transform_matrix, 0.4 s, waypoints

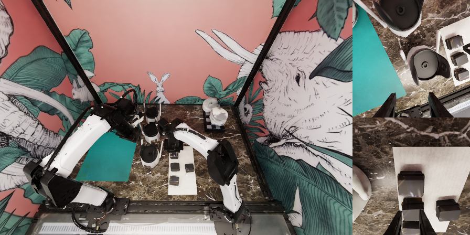R 269 -9 90, -1 -1 -100, 7 -100 1, 25. L 273 190 211, 14 -16 -98, -31 -94 11, 46. Camera -56 -34 795, 64 3 -77, 6 -100 1
right matrix: 0.997 0.071 -0.015 0.269 0.071 -0.997 -0.009 -0.009 -0.015 0.008 -1.000 0.090; gripper: 0.025
left matrix: 0.938 -0.314 0.144 0.273 -0.291 -0.943 -0.164 0.190 0.187 0.112 -0.976 0.211; gripper: 0.046

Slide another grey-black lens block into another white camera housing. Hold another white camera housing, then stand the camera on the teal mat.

right matrix: 0.997 0.074 -0.015 0.269 0.074 -0.997 -0.003 -0.009 -0.015 0.002 -1.000 0.090; gripper: 0.024
left matrix: 0.976 -0.135 0.170 0.249 -0.131 -0.991 -0.031 0.182 0.172 0.008 -0.985 0.200
